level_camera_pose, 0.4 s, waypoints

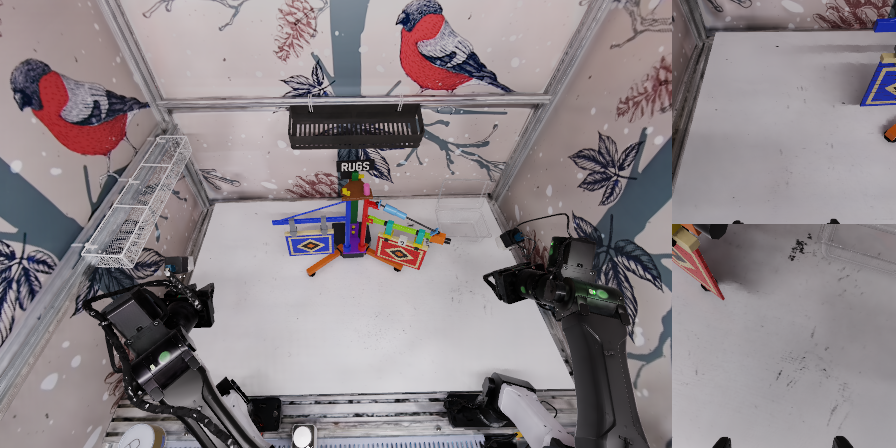R 375 631 372, -18 75 64, 96 -1 28, 43. L -294 589 319, -1 49 87, 100 0 1, 32. Camera 876, -1 76 65, 100 1 0
R594658343482575564596499528043 L426647330499549587600500501032

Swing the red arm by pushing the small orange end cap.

R594660342482577562596500527043
